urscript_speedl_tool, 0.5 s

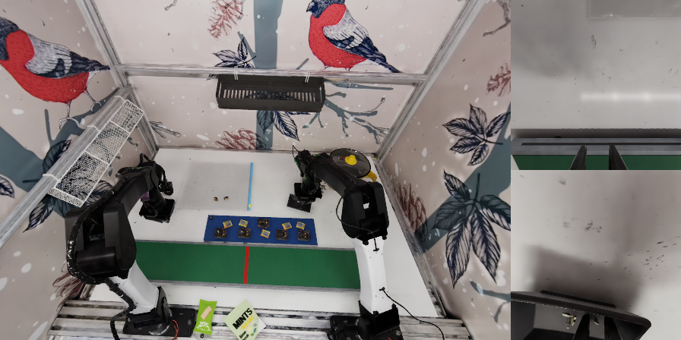R 213 783 506, 0 100 0, 100 0 -4, 10. L -320 731 392, 0 100 -1, 100 0 -4, 19. Camera 809, 1 75 66, 100 -1 0

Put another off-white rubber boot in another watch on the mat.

speedl(in_tool([0.001, -0.001, -0.001, 0.01, 0.01, 0.00]), a=5) # right
rq_move(255) # right
speedl(in_tool([0.000, 0.000, 0.000, 0.00, 0.00, 0.00]), a=5) # left
rq_move(200) # left
